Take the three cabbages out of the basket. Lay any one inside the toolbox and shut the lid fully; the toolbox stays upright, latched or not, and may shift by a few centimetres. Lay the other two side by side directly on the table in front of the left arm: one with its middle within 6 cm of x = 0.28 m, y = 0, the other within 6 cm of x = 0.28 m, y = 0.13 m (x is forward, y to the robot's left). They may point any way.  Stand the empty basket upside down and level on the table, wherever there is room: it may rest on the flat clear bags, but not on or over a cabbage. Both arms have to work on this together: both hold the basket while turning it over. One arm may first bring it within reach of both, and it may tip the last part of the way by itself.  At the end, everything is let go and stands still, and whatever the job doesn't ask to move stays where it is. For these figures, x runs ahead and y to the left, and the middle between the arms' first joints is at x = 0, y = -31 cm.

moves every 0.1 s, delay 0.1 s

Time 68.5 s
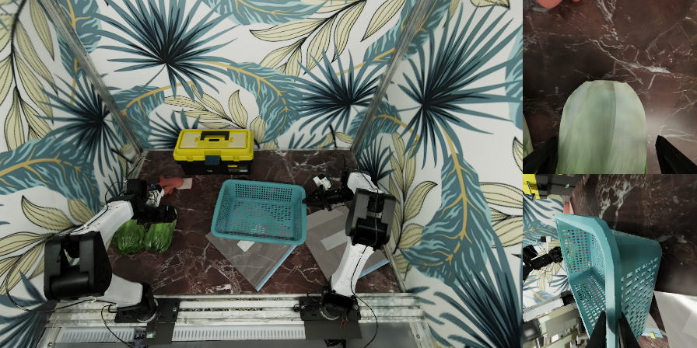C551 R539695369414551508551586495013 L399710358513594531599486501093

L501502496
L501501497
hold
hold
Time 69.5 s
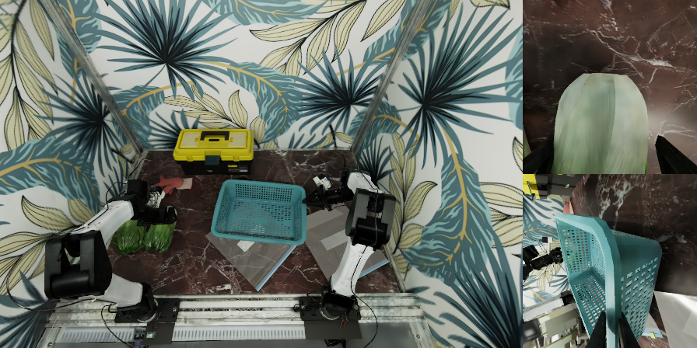C551 R539695369414551508551586495013 L399710356514595528599485501093

L493456497
L497443499503501498500
L502438497501501496500
L522445501497504489493
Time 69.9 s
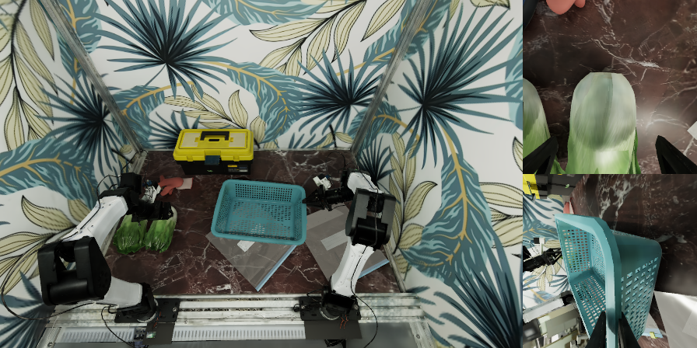C551 R539695369414551508551586495013 L398696358515594530599484500093

L539453504493505483493
L559462511489507475486
L573470515486508470486
L575477517484508466486
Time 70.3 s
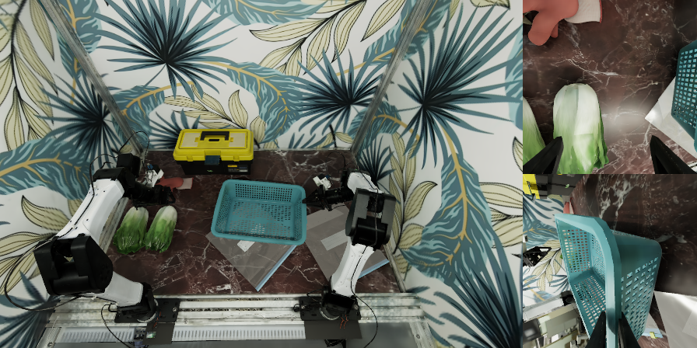C551 R539695369414551508551586495013 L415682365538590521593463492074

L573480518484507465486
L563490517484507464486
L555499516485507464486
L542505513486506467486
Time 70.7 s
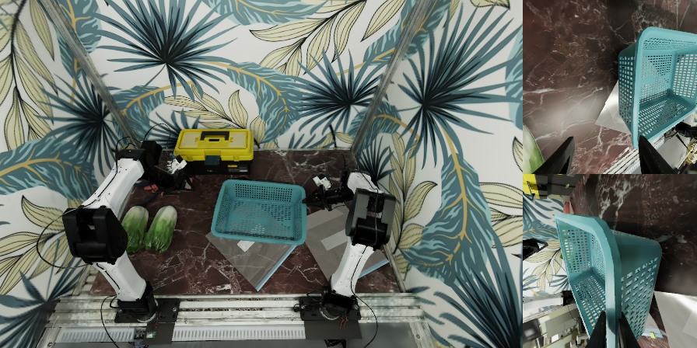C551 R539695369414551508551586495013 L432681372563577506577437491055

L535507512489506470486
L527502510493506475487
L522498508496505478492
L516494505498504483500
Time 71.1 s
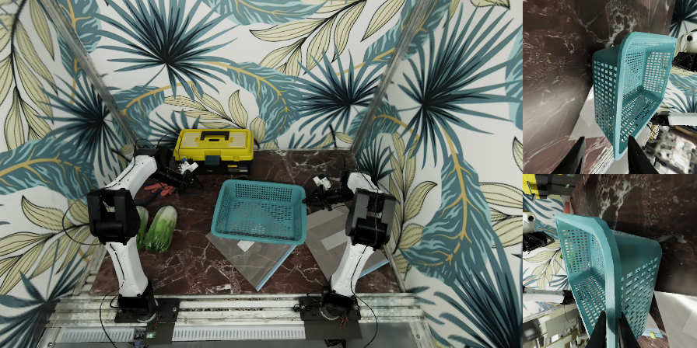C551 R539695369414551508551586495013 L440687377580560495560420496037

L513493502499503487500
L509492500499502491500
L507492499499501493500
L505493499499500495500
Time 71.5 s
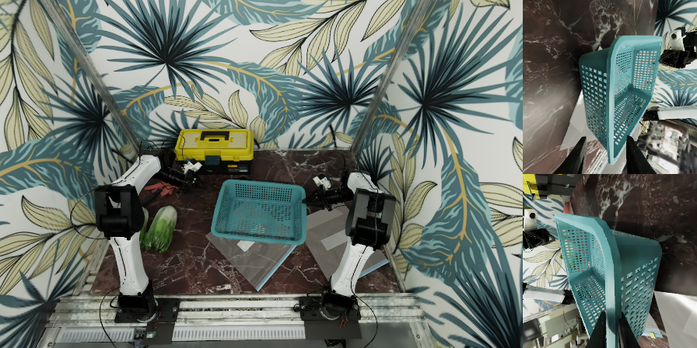C551 R539695369414551508551586495013 L442687378584553493553415495037

L504494499499500496500
L503495499499500497500
L503495499499500497500
L503496499
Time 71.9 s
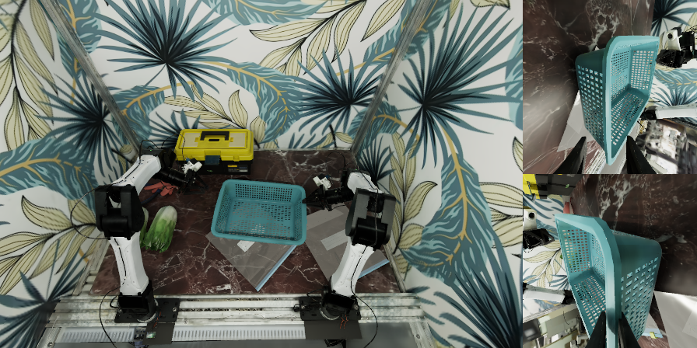C551 R539695369414551508551586495013 L442686378585552493552415495037

L502497500
hold
hold
hold
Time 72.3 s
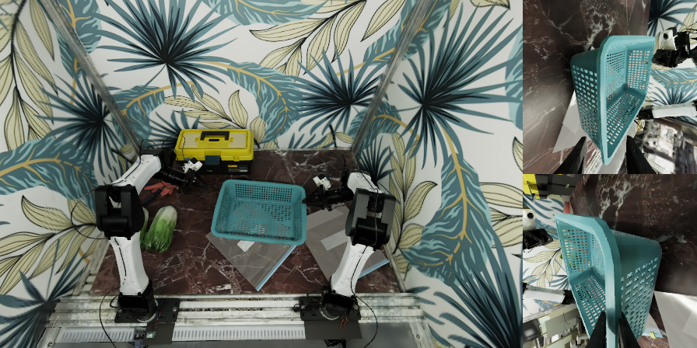C551 R539695369414551508551586495013 L443685378586550493550414496037

hold
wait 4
L507507499
L514512498
L523520496
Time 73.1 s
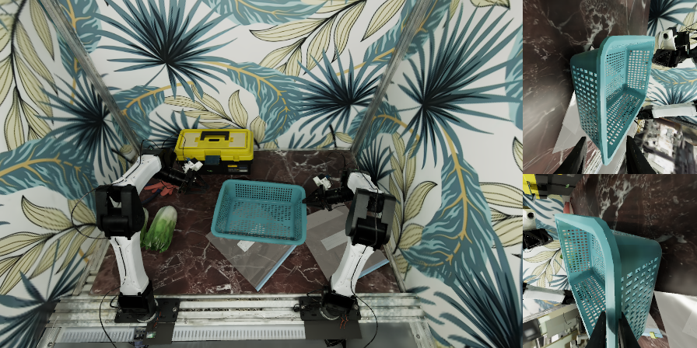C551 R539695369414551508551586495013 L444687378586550492550414495037

L529524495
L529518499
L527511503504497500500
L518501507505496499500
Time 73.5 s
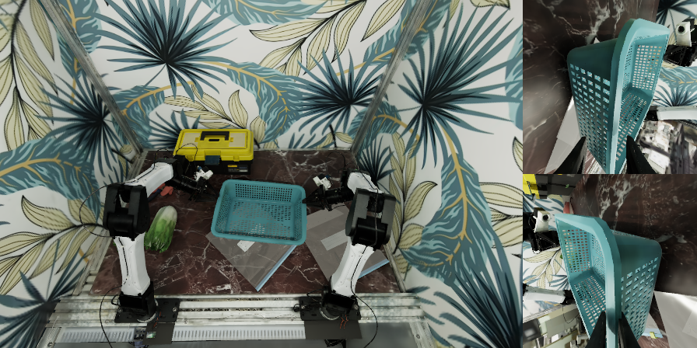C551 R539695369414551508551586495013 L455697374585551488551414498037

L511496506505496499500
L504490506505497499500
L500488505505497500500
L500487503504498500495
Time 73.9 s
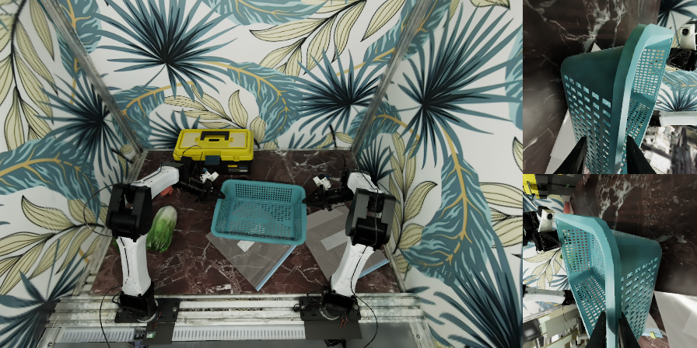C551 R539695369414551508551586495013 L457699375586550490551414498036

L500487502504498500495
L499488501504498500491
L499487501504498500491
L499489500503499500491
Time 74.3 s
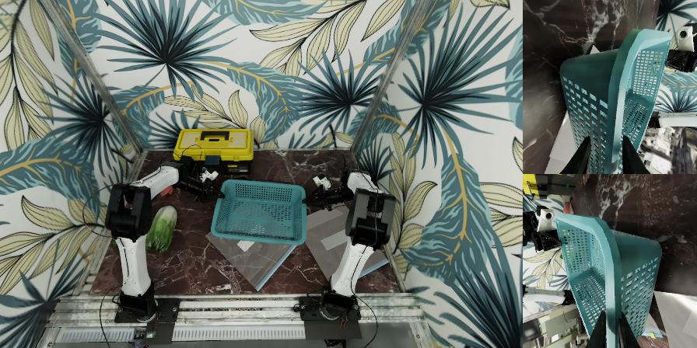C551 R539695369414551508551586495013 L457697375586550492550414497026

L500494501502499500491
L499501500500500500491
L500501499499500500491
L501500499499500499492
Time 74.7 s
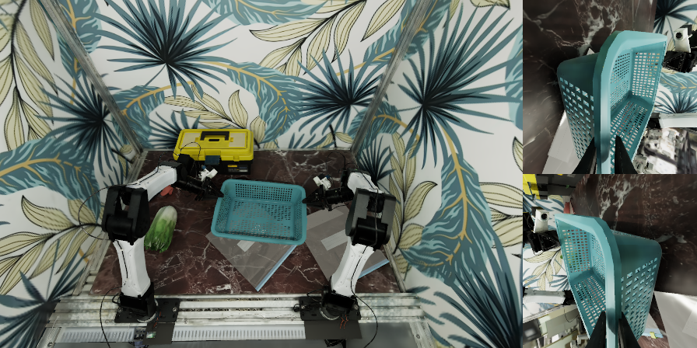C551 R539695369414551508551586495013 L457696376585552493551414495013

L501499499499500499494
L501499499499500499494
L501499499499500499495
L501499499499500499495
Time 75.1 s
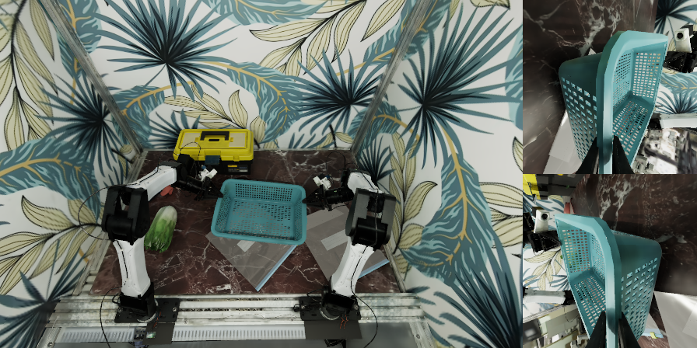C551 R539695369414551508551586495013 L457696376585552494552414495013

L501499499499500499506
R500494500501499500506 L501493499500500499500
R500488500 L501487499501501498500
R500473500505498500500 L501473500505501498500
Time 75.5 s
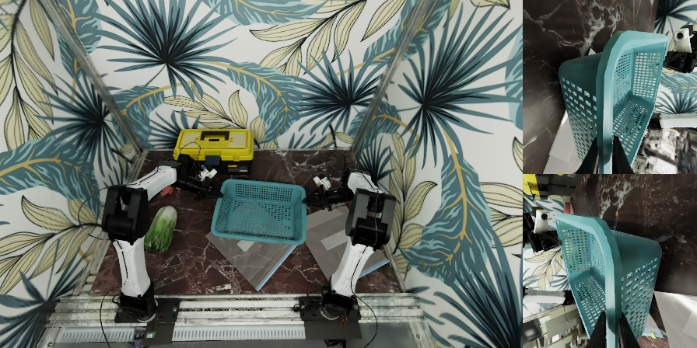C551 R539695369414551507551586494013 L457695376586551493551414496013

R500460500509497500500 L501459500509502497500
R500449501516496500500 L501447502515503497500
R500442500521496500500 L501441503521504496500
R501446499525495500500 L502446504525506495500
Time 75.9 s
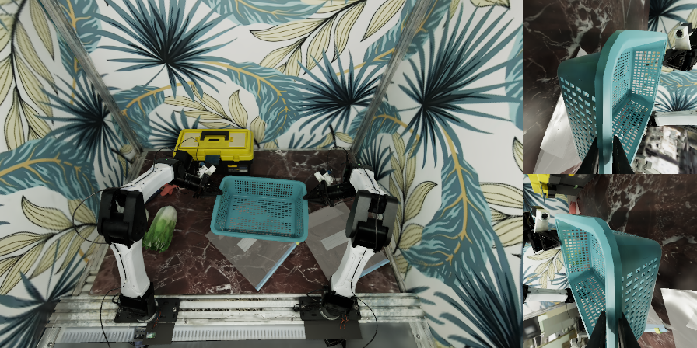C551 R539684370414551510551586502013 L457685375586550496550414489013

R501452498527494500500 L503453505527507495500
R502460498528494499500 L504462508529508495500
R502464498530493499500 L505466510531509496500
R503467499532493498500 L505470511533509496500
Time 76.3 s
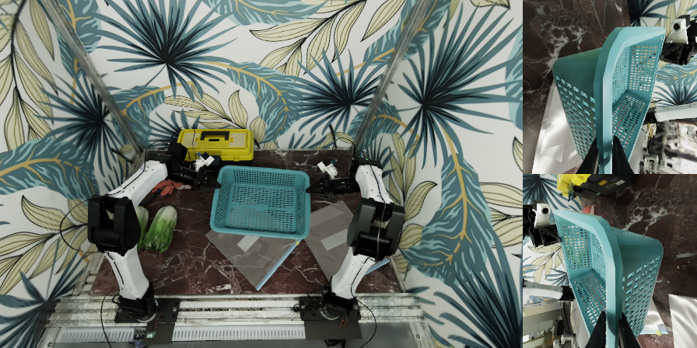C551 R540674369414549517552583523013 L458675375588547501545416470012

R504469500534493498500 L505471511535509496500
R505474500535493497500 L505475509535509496500
R505479500536494496500 L505480507535510497500
R506485500536494495500 L505487505534510497500
